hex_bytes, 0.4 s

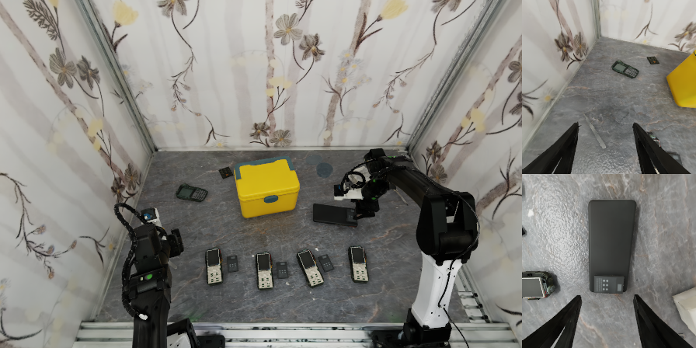R 320 831 514, -24 97 2, 12 1 99, 68. L -303 741 372, -22 59 78, 96 0 27, 70. Camera 904, -1 78 63, 100 2 0

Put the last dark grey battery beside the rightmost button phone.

7F57FC83D80080080047880080080080080080042F
